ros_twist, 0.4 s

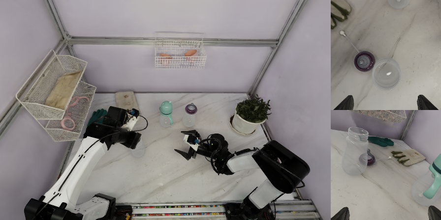R 285 -17 128, 46 87 -19, 87 -39 32, 90. L 271 208 201, 47 -24 -85, -48 -88 -2, 71. Camera -143 82 870, 65 -3 -76, -2 -100 2

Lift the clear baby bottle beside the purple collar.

right_twist: {linear: {x: 0.000, y: 0.000, z: 0.000}, angular: {x: 0.00, y: 0.00, z: 0.00}}
right_gripper: {position: 0.090}
left_twist: {linear: {x: -0.001, y: 0.002, z: 0.000}, angular: {x: 0.00, y: 0.00, z: 0.00}}
left_gripper: {position: 0.071}
